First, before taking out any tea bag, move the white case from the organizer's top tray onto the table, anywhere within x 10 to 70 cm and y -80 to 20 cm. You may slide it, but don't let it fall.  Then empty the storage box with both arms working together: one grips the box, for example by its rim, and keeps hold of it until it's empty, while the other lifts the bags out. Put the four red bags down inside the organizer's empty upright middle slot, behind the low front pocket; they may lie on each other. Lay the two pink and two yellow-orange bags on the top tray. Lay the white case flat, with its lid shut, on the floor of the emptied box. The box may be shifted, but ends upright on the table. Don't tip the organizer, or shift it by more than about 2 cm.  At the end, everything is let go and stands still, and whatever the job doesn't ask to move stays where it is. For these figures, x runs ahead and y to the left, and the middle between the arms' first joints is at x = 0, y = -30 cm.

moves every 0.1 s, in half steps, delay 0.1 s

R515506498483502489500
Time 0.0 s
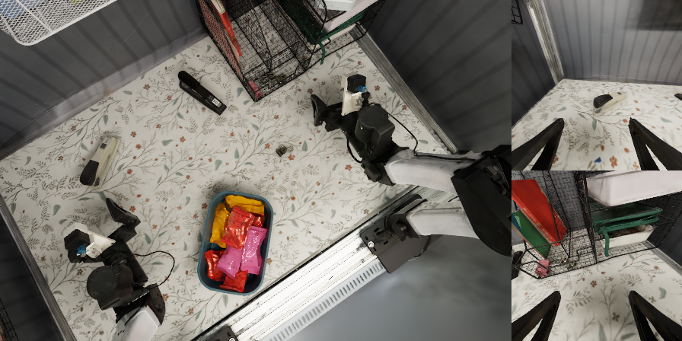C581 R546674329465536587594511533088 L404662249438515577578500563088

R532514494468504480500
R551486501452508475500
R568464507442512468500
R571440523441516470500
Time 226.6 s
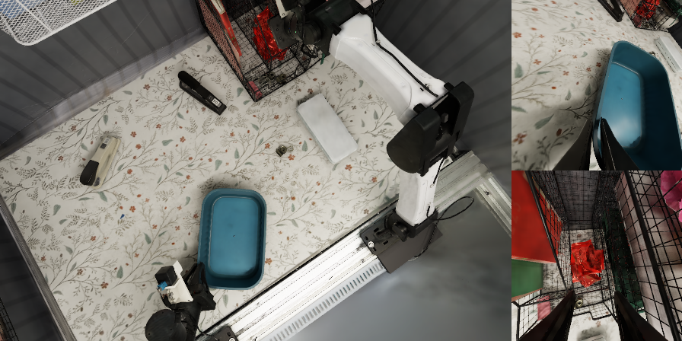C581 R517656364487578561589482541049 L464679218507566575593468519009

R499508502
R499506502
R499506502
R499506502
R499506502
R499506502
R499506502
R499506502
R499506502
R499506502
R499506502
R499506502
R499506502
R499506502
R508500472495498497500 L500500500500500500527
R514494443489496495500 L500500500500500500527
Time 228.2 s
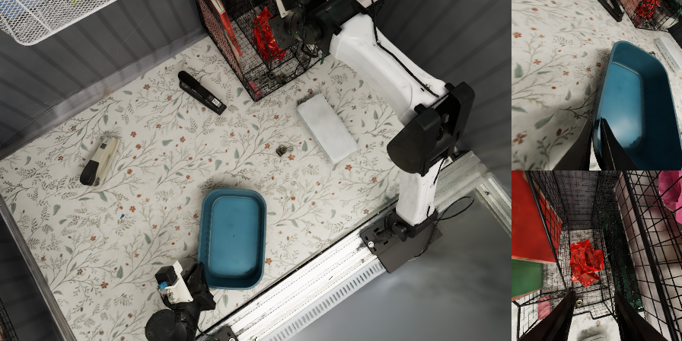C581 R517656364488578561589482541049 L464679218507566575593468520019

R532488400483494494500 L500498504502500501516
R540462372482492496500 L500492507
R560458347481490500515 L501482498500504500500
R573474338479492499514 L503470488495510497500
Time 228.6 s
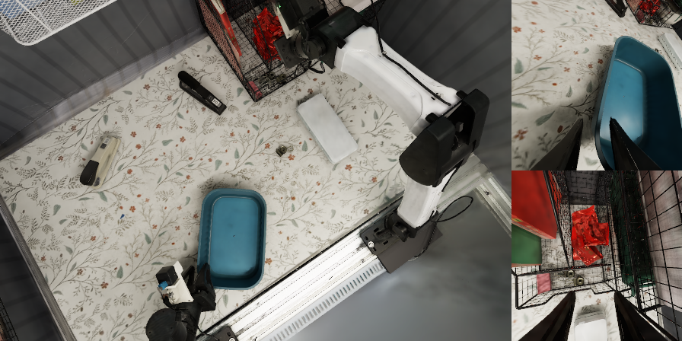C581 R523658347491585551586481547055 L464680217507568573593468520035

R588516333473492495520 L505454477491516499500
R588544336469494493513 L507438474491522499500
R586562339468494492519 L506420464492532502500
R583564342470494491513 L501412453490536501500
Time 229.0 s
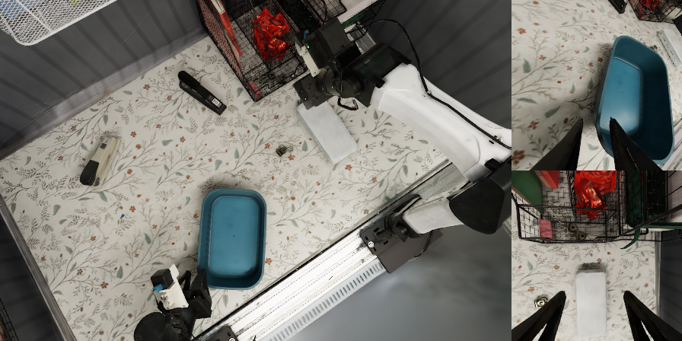C581 R539665321495593537584484552080 L462673213510572569594470518035

R574562351472494492507 L487398449494540501500
R569562357475494491500 L483394447500542500500
R553552385478496493500 L458406446508528498500
R543542409483498494500 L441412447519514496500
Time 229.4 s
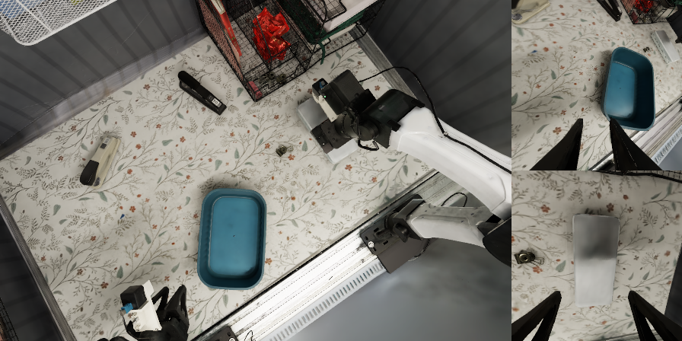C581 R551676298500597524581486557087 L451657207511574567595473515035

R523520448491500499500 L436438448523498493500
R511506471 L442454454525488494500
R502496485 L479468477521498497500
R502494489 L504470498519508500500
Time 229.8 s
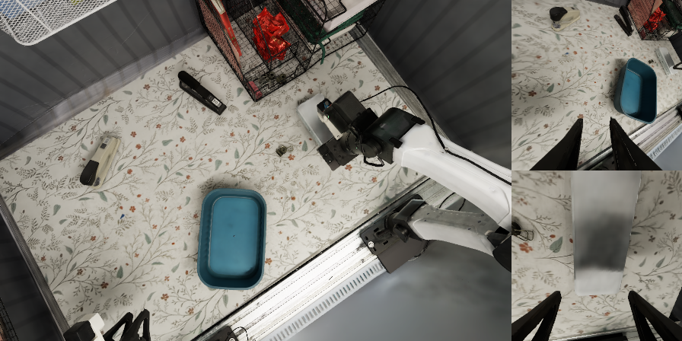C581 R554679293502598520580486558087 L437653197505570571590467527035

R502494489 L517468511517514503500
R502494489 L514472511513510501500
R501496491 L510474511512506500500
R503498492 L505474510510504499500
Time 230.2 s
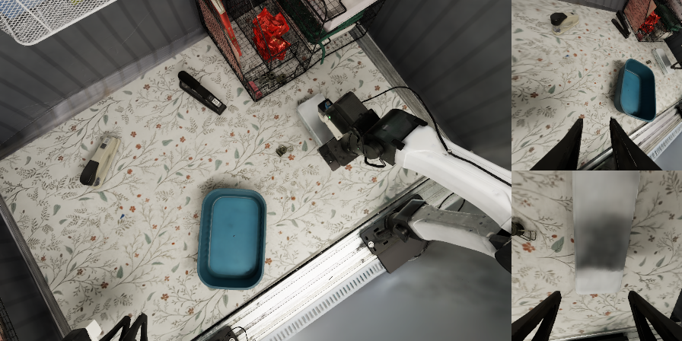C581 R554678293500598521581487558087 L438651197507568573592468521035

R503502492 L505480508510502499500
R503502495 L504488505506502499500
R502500497 L503496502
R503500499
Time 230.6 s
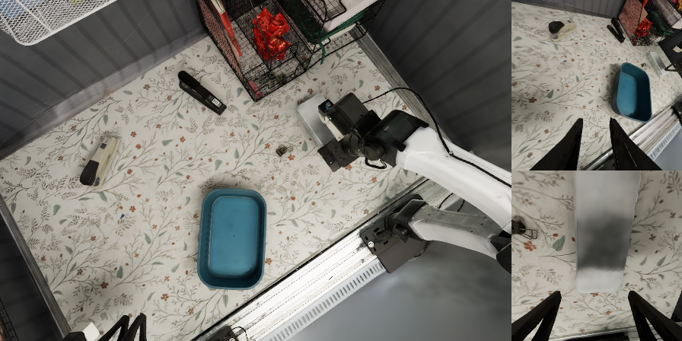C581 R554678292501598520581487558087 L439649198508565575593467519035

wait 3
R499506506
R496512510
R494518513502498501500
R493520515
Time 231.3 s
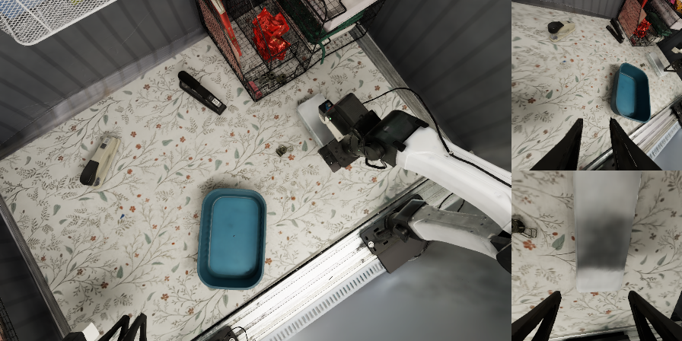C581 R554679292501598520581488558087 L439648198508565576593467518035

R493526515
R491526518503498502500
R491528518
R494528513
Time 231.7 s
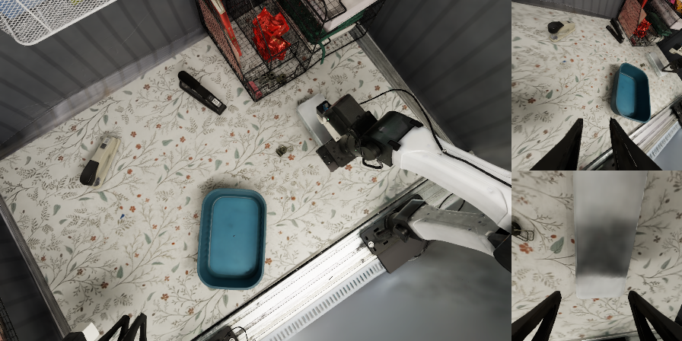C581 R553682293500598521580487558087 L439648198508565576593467518035

R497528512500498500500
R499526509
R503522511498498499500
R509520513498496499500
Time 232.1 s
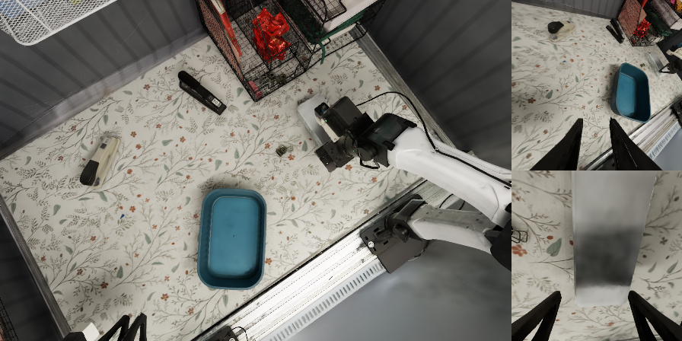C581 R553685293500598520580488559087 L439648198508565576593467518035

R513516517
R514512518
R517510518500500500500
R518510516
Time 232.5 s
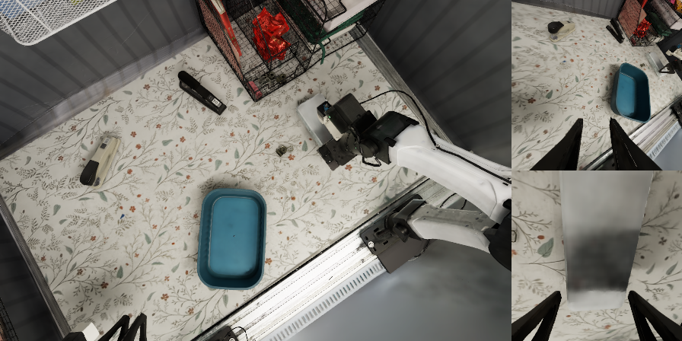C581 R556685295500598520580488559087 L439648198508565576593467518035

R513508513
R506506509
R502512508502498501500
R497518508501496503500
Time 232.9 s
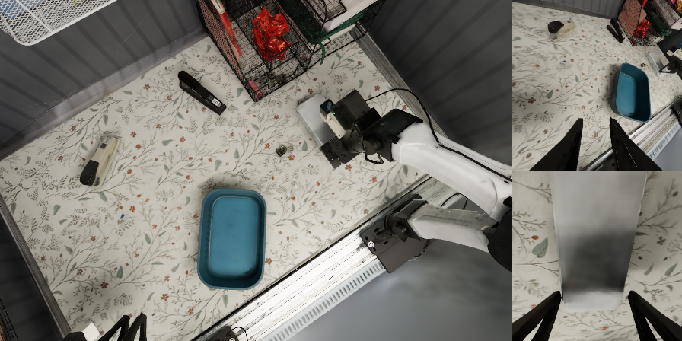C581 R556686295499598519580489559087 L439649198508565575593467519035

R497522505495496508500
R495522504490496513500
R495518504491496511500
R500516507492498509500
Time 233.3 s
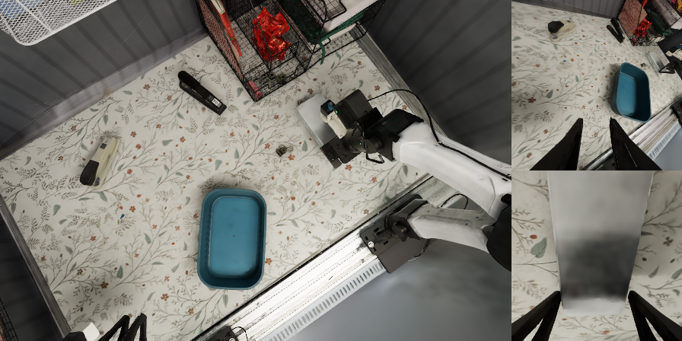C581 R557688295496599516580494559087 L439649198508565575593467519035

R505514508495500508500
R510514511494504510500
R506512509496502507500
R503510507
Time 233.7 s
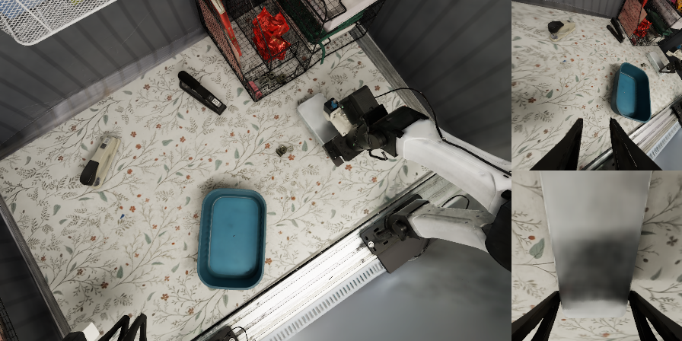C581 R558688296492599514582499557087 L439649198508565575593467519035

R497508505
R499508506499498502485
R499508506499498502485
R499508506499498502486
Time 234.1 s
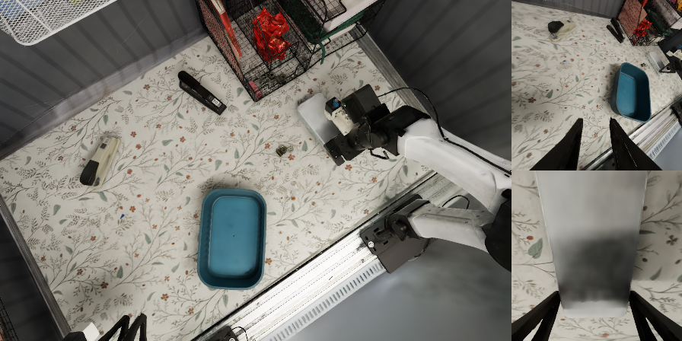C581 R558688296492599514582499558087 L439649198508565575593467519035

R497508505499500502487
R497508505499500502487
R497508505
R497508505
R497508505
R498508503
R497508505
R497508505
R497508505
R498508503
R499502502
R500496500
R500496500497500501514
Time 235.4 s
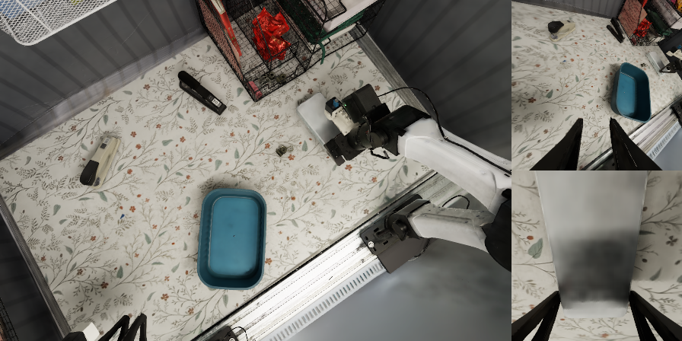C581 R558688296491599513582499558087 L439649198508565575593467519035

hold
hold
hold
hold
R499500502500500500500
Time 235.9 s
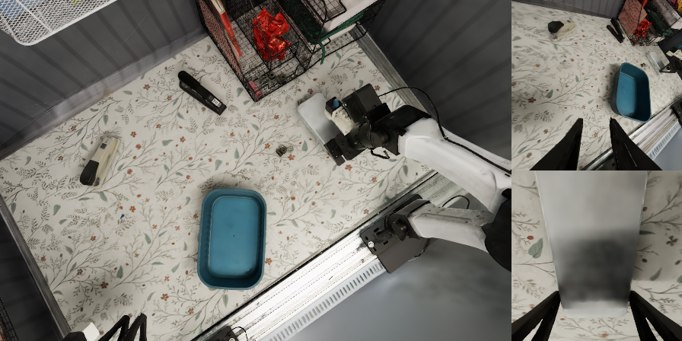C581 R558688296491599513582500558087 L439649198508565575593467519035

R497504505
R498510503
R500514500
R500512500
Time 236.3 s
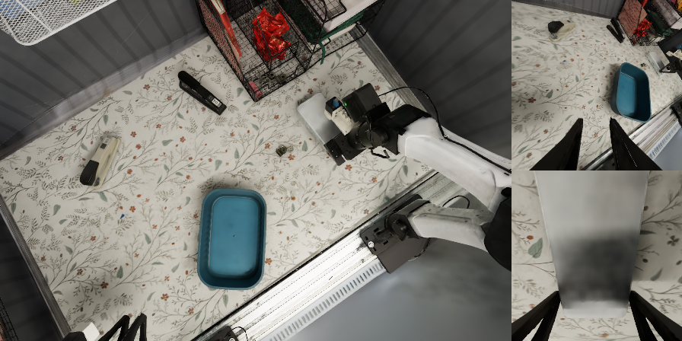C581 R558689296491599512582500558087 L439649198508565575593467519035

R500510500
R500510500500500500485
R500510500500500500485
R500510500500500500486
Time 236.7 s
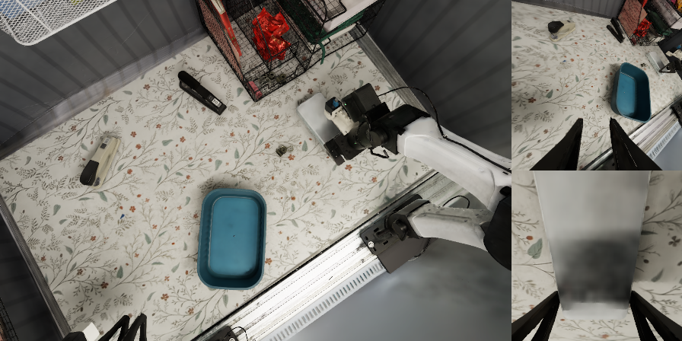C581 R558689296491599512582500558087 L439649198508565575593467519035

R500510500500500500486
R500510500500500500486
R502510501
R500510500
R500510500
R500510500
R500510500
R500510500
R500510500
R500510500
R504498493498500499490
R507484488495500497490
R511466483493500496490
R514446478492500495490
R504426493498500499490
R494412513510500504490
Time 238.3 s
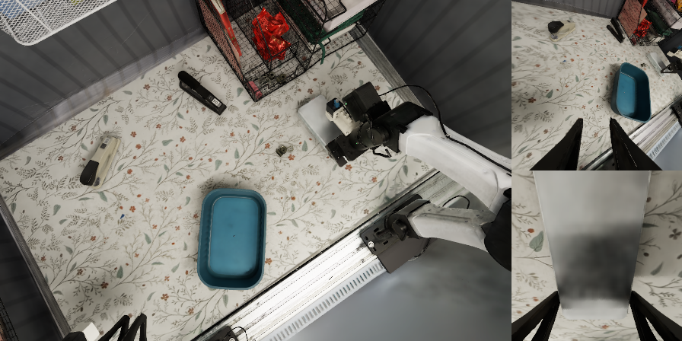C581 R560685294494600507582501558087 L439649198508565575593467519035

R490428520513500506490
R493450515510500504490
R499472506
R500478504
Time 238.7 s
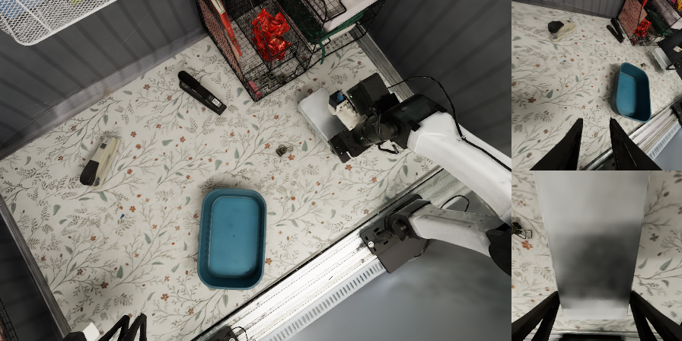C581 R559679295492599510581501558087 L439649198508565575593467519035

R496478510506500501490
R495476511508500503490
R495478511508500503490
R497484508508500503490
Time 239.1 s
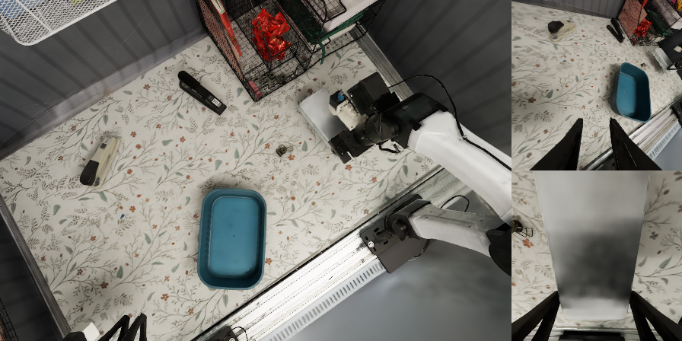C581 R558677296492599511581501558087 L439649198508565575593467519035

R500490504
R501496503
hold
hold
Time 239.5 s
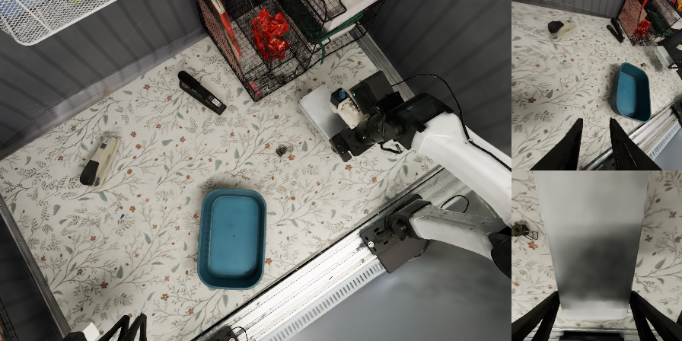C581 R558676296491599513581500558087 L439649198508565575593467519035

hold
R492484479495514497490
R484466457493526493490
R454438438495544497490
R431420426500558500490
R418434409501560506490
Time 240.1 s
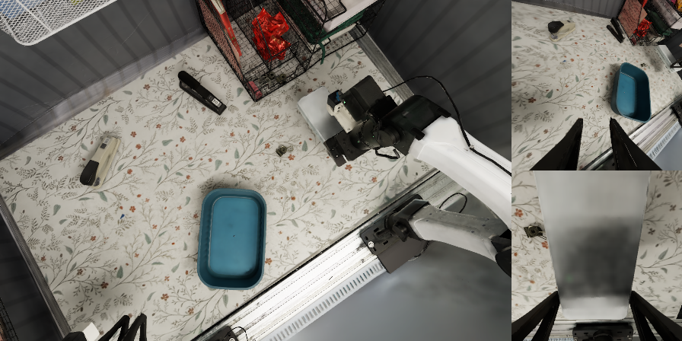C581 R550668289493599513587500549087 L439649198508565575593467519035

R418458397501560506490
R426484388496558502490
R428494389497556498490
R423498397497556493490
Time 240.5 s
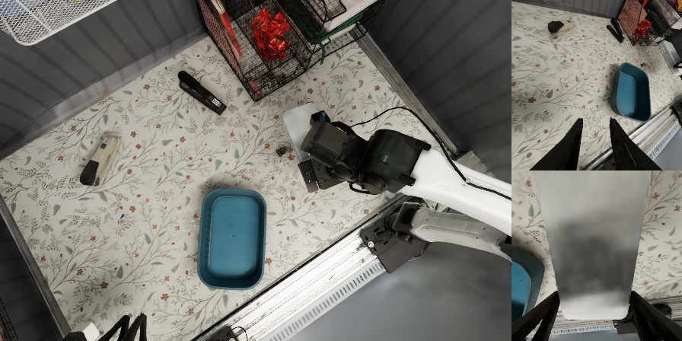C581 R533661270490599514594504533087 L439649198508565575593467519035

R421504401499554490490
R418504404501550487490
R418504404505546484490
R420506410507540485490
